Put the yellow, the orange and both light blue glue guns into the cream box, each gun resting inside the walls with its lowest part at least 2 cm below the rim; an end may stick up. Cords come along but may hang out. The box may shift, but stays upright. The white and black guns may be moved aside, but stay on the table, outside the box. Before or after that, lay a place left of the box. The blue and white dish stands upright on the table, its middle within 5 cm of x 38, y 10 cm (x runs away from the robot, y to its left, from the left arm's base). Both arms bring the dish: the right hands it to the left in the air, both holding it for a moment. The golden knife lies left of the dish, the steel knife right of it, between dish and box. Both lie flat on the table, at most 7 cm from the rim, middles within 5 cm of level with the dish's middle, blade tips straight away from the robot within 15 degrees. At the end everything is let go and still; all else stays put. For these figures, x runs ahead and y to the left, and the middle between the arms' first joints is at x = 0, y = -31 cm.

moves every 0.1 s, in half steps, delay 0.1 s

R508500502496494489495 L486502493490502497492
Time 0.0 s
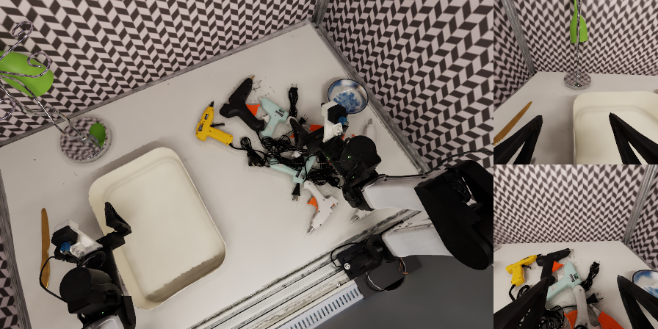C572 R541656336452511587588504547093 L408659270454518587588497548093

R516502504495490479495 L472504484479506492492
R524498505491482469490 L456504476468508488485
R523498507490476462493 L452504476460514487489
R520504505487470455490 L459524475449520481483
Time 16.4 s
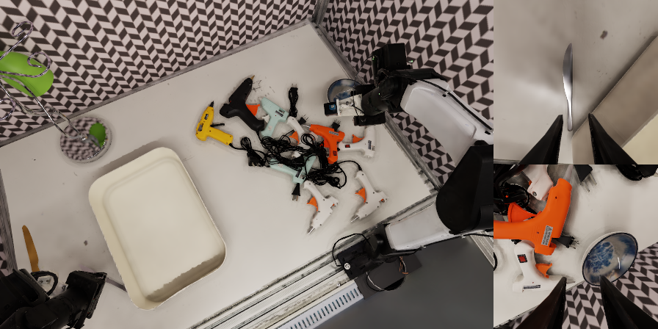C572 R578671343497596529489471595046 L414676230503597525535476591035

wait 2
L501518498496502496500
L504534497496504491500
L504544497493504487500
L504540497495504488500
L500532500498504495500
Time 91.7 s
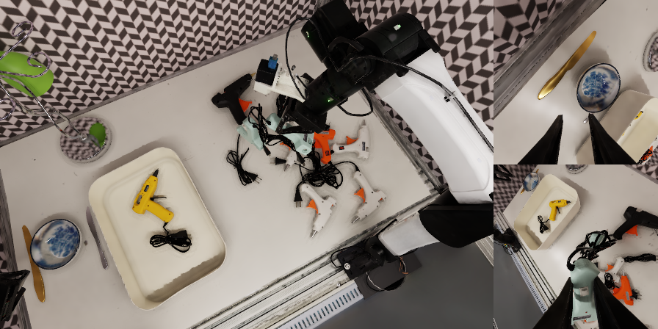C572 R518624309448585491525526593028 L377663233495593536530467589035

R498458495510498512490
R498458495510498512490
R501466494506498510490
R498480495504498506490
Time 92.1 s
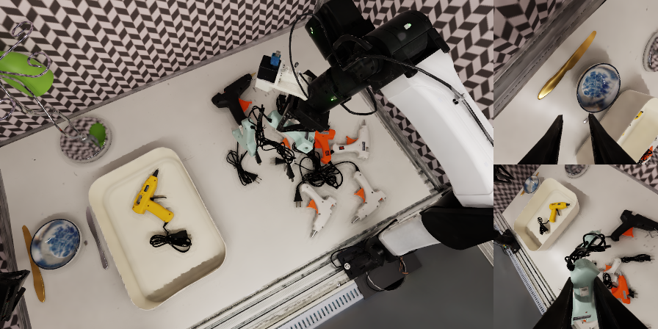C572 R518621309446584494525523594028 L377663233495593536530467589035

R497494496
R496504498
R496504500
R496504500
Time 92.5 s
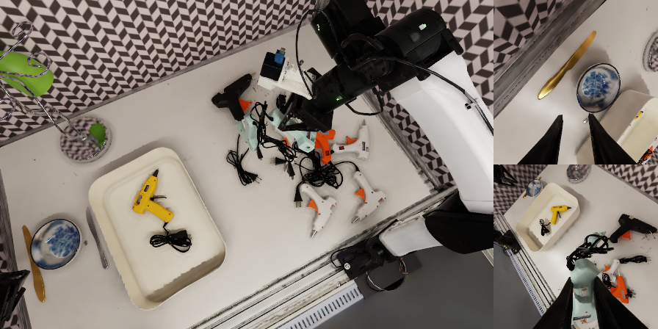C572 R518618309444583495524522594028 L377663233495593536530467589035

R497506501
R499506502
R499506502
R499506502
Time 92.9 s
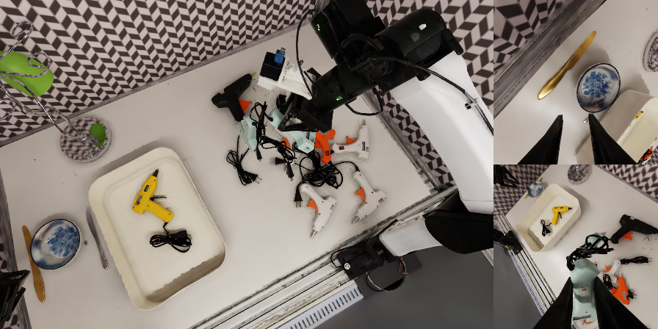C572 R518618308443582495524523594028 L377663233495593536530467589035

R499506502
R499506502
R499506502
R499506502
R499506502
R499506502
R499506502
R499504502
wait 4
R476492486500504500490
R453484470500508500490
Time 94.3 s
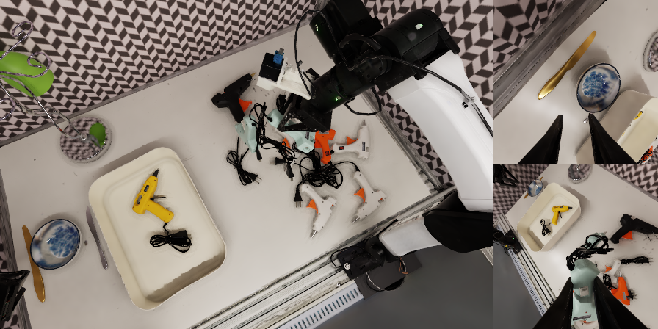C572 R518619308444582494524523594028 L377663233495593536530467589035

R455484473502508501490
R448480474504514502490
R445476477505518503490
R453476486507520504490
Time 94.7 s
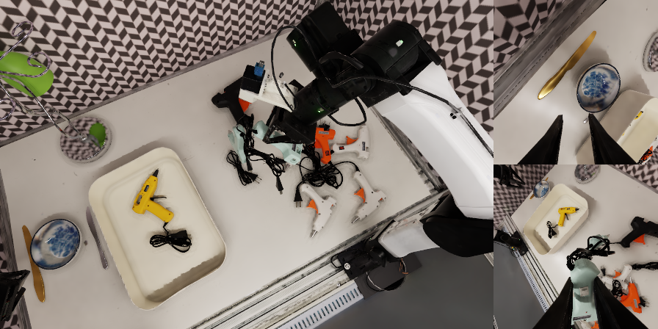C572 R510619302444583491523526594028 L377663233495593536530467589035

R442474478507520508490
R438474480508524511490
R448476487508522511490
R443476480507522513490
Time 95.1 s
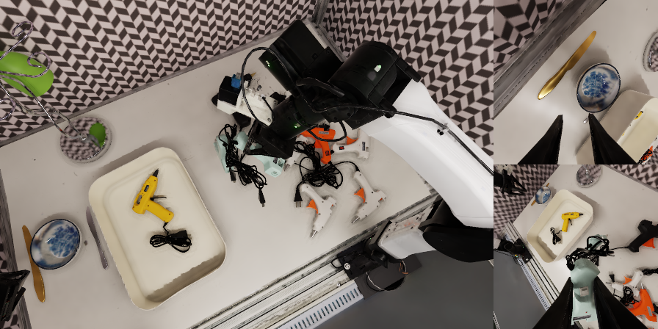C572 R500618295443582493527526593028 L377663233495593536530467589035

R438476480507524513490
R446474487509522513490
R437474482508522515490
R433478487508524515490
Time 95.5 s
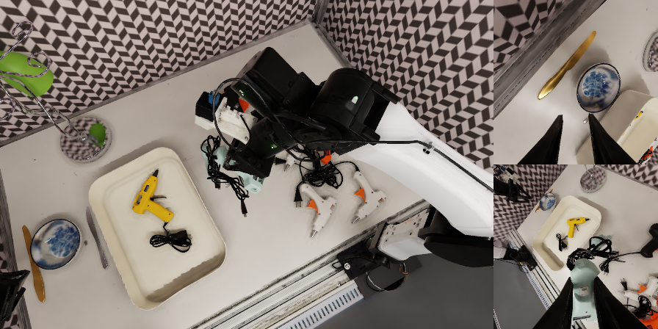C572 R492618288441581495530528591028 L377663233495593536530467590035

R441478493508524515490
R432482488508524515490
R426484488508526515490
R434484494508524515490
